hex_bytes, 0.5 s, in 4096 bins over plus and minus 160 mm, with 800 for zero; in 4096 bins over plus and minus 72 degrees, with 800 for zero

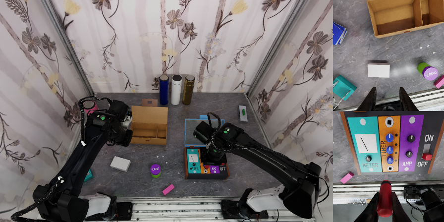R 196 714 279, -1 100 0, 100 1 -3, 19. L -181 672 363, 6 97 25, 97 1 -25, 35. Camera 882, 1 78 62, 100 -1 0

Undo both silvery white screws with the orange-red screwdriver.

8207FA82A805802801EB87F680B8017FB7FD806A70
